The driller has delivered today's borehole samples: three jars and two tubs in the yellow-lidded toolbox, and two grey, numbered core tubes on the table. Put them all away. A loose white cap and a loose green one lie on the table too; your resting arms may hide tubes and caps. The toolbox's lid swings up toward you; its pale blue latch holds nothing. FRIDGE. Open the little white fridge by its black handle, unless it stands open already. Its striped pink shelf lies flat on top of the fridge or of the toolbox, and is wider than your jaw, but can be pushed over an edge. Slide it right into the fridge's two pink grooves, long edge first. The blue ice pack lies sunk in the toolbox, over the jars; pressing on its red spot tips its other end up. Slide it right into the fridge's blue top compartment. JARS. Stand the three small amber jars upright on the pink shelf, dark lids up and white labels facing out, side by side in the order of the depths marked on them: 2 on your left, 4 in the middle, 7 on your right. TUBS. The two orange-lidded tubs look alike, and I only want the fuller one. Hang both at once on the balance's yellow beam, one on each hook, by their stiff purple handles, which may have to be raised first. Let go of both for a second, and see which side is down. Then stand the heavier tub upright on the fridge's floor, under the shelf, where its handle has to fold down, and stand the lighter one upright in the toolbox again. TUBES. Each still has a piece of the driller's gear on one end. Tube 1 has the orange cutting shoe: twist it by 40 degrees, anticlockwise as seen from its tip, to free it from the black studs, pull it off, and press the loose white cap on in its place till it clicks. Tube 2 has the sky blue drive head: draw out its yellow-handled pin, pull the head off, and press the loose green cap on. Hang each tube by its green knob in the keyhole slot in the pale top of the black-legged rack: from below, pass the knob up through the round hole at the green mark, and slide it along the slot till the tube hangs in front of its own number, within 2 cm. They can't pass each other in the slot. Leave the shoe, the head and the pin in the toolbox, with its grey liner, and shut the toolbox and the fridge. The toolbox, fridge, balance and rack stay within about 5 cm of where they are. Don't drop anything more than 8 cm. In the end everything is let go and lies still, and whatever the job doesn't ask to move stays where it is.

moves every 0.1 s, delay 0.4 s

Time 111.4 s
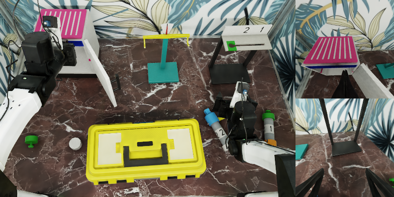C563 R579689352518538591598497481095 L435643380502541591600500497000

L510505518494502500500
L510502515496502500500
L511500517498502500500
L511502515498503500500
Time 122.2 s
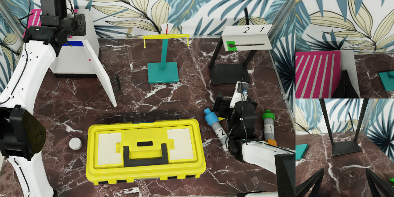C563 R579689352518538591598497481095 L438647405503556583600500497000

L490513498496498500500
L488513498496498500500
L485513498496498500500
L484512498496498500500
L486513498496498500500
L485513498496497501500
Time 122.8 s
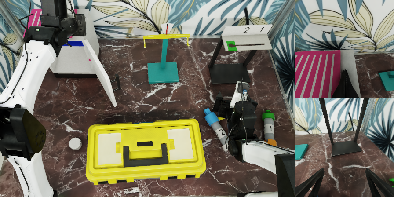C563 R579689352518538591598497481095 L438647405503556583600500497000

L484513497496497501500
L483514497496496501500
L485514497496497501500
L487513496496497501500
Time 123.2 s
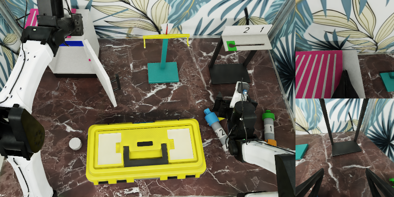C563 R579689352518538591598497481095 L435647406502556583600499498000

L489513496495497501500
L490513495495498501500
L490513495495498501500
L490513495495498501500
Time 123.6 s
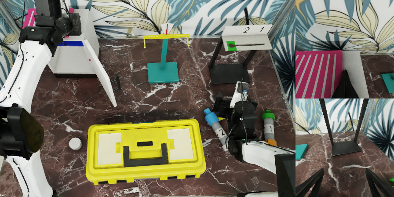C563 R579689352518538591598497481095 L434647406502555583600499499000

L491513495495498501500
L492513495495498501500
L495513495495498501500
L495512495495498501500
L495512495495498501500
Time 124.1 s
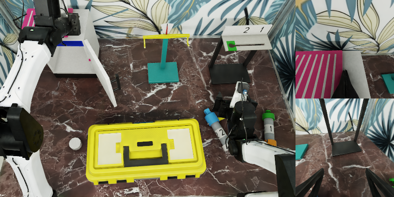C563 R579689352518538591598497481095 L433647406501555583600499499000

L496512495495499501500
L496511496496499501500
L496510496496499501500
L496510497496499501500
L497510497496499501500
L497510497496499501500
L498510497496499501500
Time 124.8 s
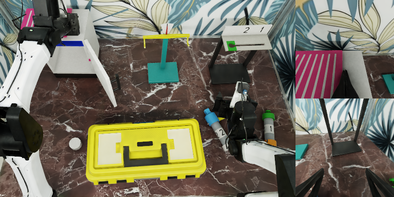C563 R579689352518538591598497481095 L432647406501555583600499500000

L497510497496499501500
L497510497496499501500
L498509497496499501500
L498510497496499501500
L497510497496499501500
L497510497496499501500
L496509497496499501500
L494509497497498501500
L492509497497498501500
L491508497497498501500
L493508498497498500500
L495508499497499500500
L498506500
L500507500
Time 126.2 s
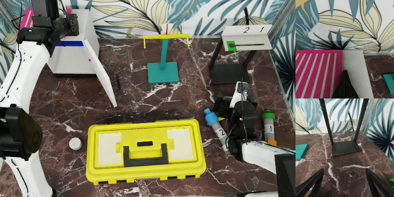C563 R579689352518538591598497481095 L431647405500555583600499501000

L504505500
L508504500499502500500
L510499499
L512494499501503500500
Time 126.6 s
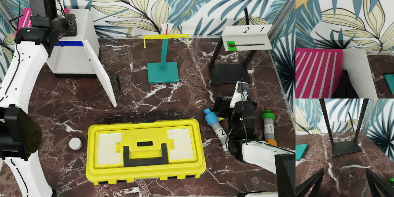C563 R579689352518538591598497481095 L429648405499556583600499502000

L513481497504503500500
L514468496506503499500
L514469496506503499500
L514469497507503499500
L515470499508504499500
L516469501508504499500
L517470502508504498500
L517470502509504498500
L515471503509504498500
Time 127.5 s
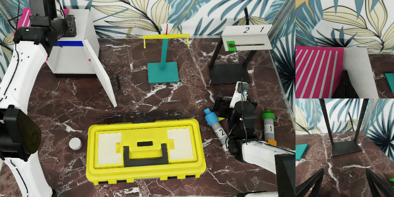C563 R579689352518538591598497481095 L429648404497558581600501503000

L514471503509504498500
L512471504509504498500
L508472505509503498500
L504473505509501498500
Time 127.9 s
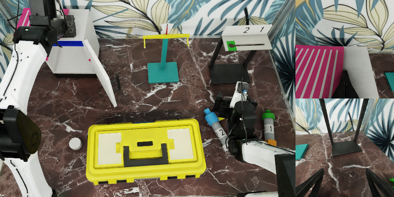C563 R579689352518538591598497481095 L429648403497559581600501503000

L501478505508501499500
L500486504506500499500
L500494504
L500500503
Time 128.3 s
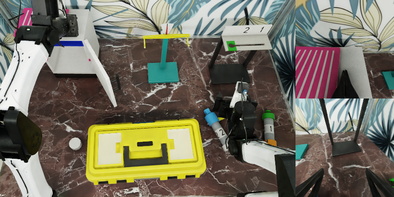C563 R579689352518538591598497481095 L431645403499558582600500501000

L500504501
L499504501
L499505501
L499505500
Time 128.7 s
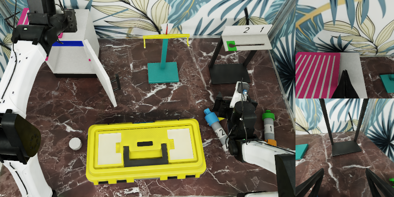C563 R579689352518538591598497481095 L432640404500552585600499501000

L499505500
L499505500
L500505500
L500505500
L500505500
R496485500500499500460 L488502492500501505530
R493471501500498500460 L477499483502502510530
R494468502501499500465 L478497482502502510520
R481470504500496500485 L471483480506502512500
R468484502496492499492 L469475480509503514500
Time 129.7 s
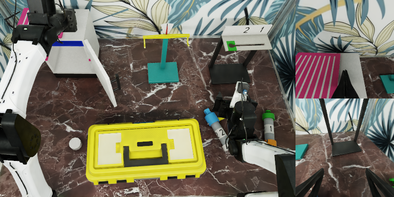C563 R579689352518539590598496481085 L432640404500552586600499500005

R459489501495490499500 L466478475509504517500
R472489501497494499500 L473483482507504514500
R473485502498495499500 L476484485507504514500
R470483503498494499500 L478488486507505515500
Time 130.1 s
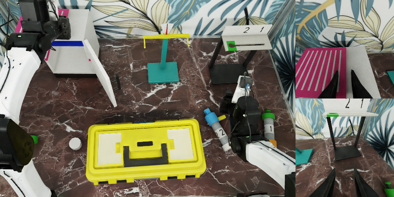C563 R576680353516537592599497484041 L425642398496552585600508499029

R461478504499492499500 L475492481506506517500
R471481503500494500500 L480490486505505514500
R473483502499495499500 L482487489507505514500
R471484502498494499500 L486489490507506515500
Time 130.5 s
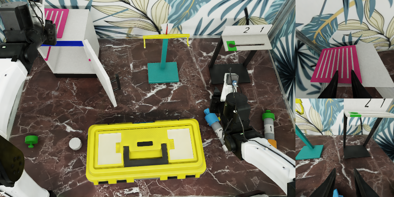C563 R565678354506541591600495495040 L416638392492546588598521498029

R461479503499492499500 L483495487506506517500
R470484503499494500500 L486494490505505514500
R471489502498495499500 L487492492506505515500
R469492500496495499500 L489493493507506515500
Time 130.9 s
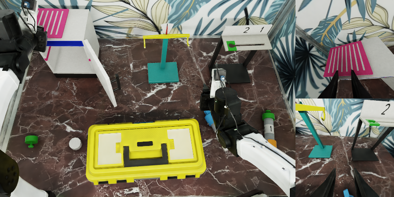C563 R554673355498543590600495505040 L410637387490542590594533496029

R460487500496494499500 L488496492507506517500
R470488501498496500500 L490495494506505514500
R472489499498497500500 L492494495506505514500
R471491498497497499500 L493494495506505515500
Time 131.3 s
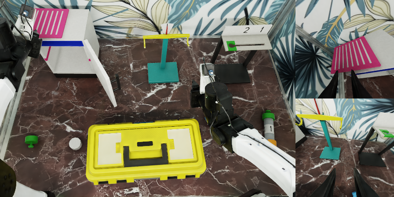C563 R543668355490543590599494514040 L405637384488537592589546493029

R461487497496496499500 L491496494506506517500
R470488498497497500500 L492496495505505514500
R472489497497499500500 L493496496506505514500
R472491495496499499500 L495496496506505515500
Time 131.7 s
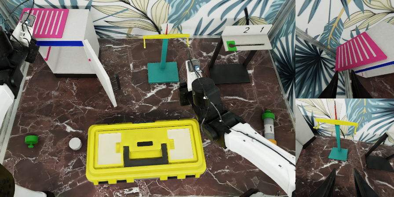C563 R531664355483545588598494521040 L402639382488533594582557491029

R462487494496498499500 L494499495507506517500
R472489495 L495496496506505514500
R473490494497500500500 L494496496506505515500
R473491492497501500500 L495495497506505516500
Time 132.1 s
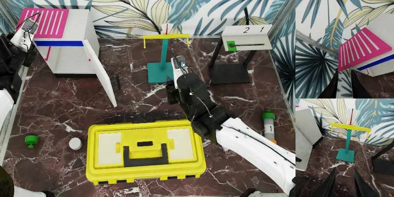C563 R520660354478547586596495527040 L400640381488528595573567490029

R464488491497500500500 L494498496506506517500
R473490492 L495498496505505514500
R474491492497502500500 L495499496505505514500
R473491491496503499500 L495500497506505515500
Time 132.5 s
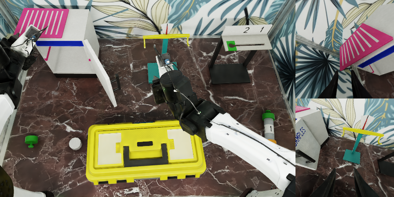C563 R509656352474549584595495532040 L398641381489523597563577489029

R465488489496502499500 L495503496505506517500
R474491490497502499500 L495503497504505514500
R477493490497503499500 L496504498504505514500
R476493490496503498500 L496507500504505515500
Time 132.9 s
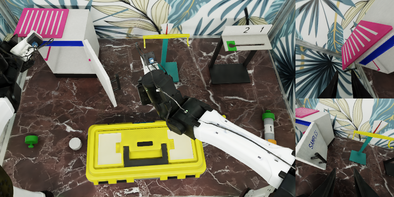C563 R498652350472550582594497534040 L397642380490518598552585490029

R466489488496502499500 L495511500504506516500
R474493489497502499500 L495513501502504513500
R477495489497502498500 L496515504502504513500
R476495489496503497500 L498514506502505514500
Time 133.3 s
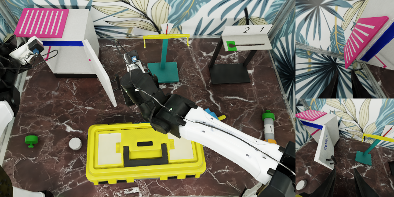C563 R487648346470552580593498536040 L395642379492512599540591492029

R467490488497502498500 L497516508502505516500
R475495489497502498500 L496516505501504513500
R476503491497501497500 L498516507502504514500
R474508496498500497500 L499515509502505515500
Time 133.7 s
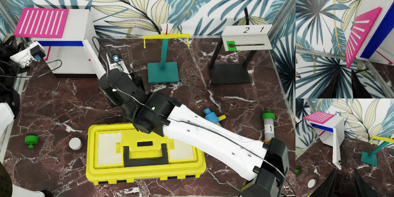C563 R476644343469554578593500537040 L394642379495507600527596495029

R466508499499499498500 L498516511502505516500
R474509497499499497500 L498514509501504512500
R481513500500498498500 L497507505502502508500
R488514504501497498500 L498501503502501505500
